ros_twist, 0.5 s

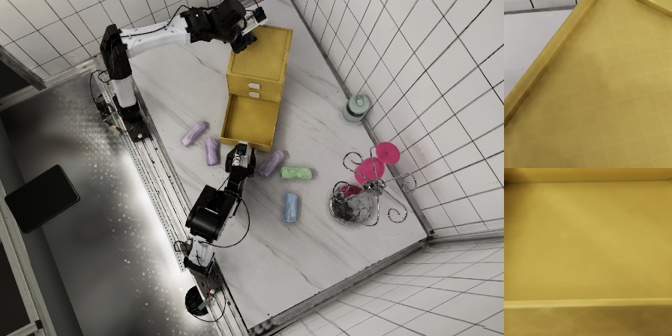R 314 -8 35, 57 73 -38, 79 -62 0, 55. L 486 265 236, 69 -5 -73, -8 -100 0, 0. Camera 163 -364 1391, 10 20 -97, 89 -45 0

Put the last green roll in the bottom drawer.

right_twist: {linear: {x: -0.025, y: -0.052, z: 0.064}, angular: {x: -0.02, y: 0.11, z: -0.12}}
right_gripper: {position: 0.056}
left_twist: {linear: {x: 0.000, y: 0.001, z: 0.000}, angular: {x: 0.00, y: 0.01, z: 0.00}}
left_gripper: {position: 0.000}
